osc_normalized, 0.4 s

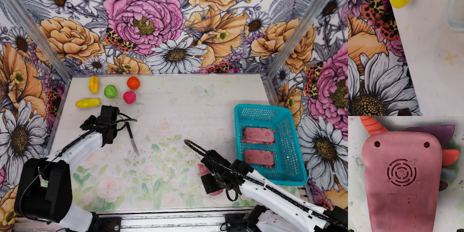R 154 -175 49, 9 3 -100, 30 -95 0, 85. L 390 371 110, 42 76 -50, -27 -42 -86, 0. Camera 31 6 843, 48 -2 -88, -3 -100 1

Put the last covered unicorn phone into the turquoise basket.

[0.000, 0.001, -0.074, 0.001, 0.006, 0.002, -0.84, 0.000, 0.000, 0.000, 0.000, 0.000, 0.000, 1.00]
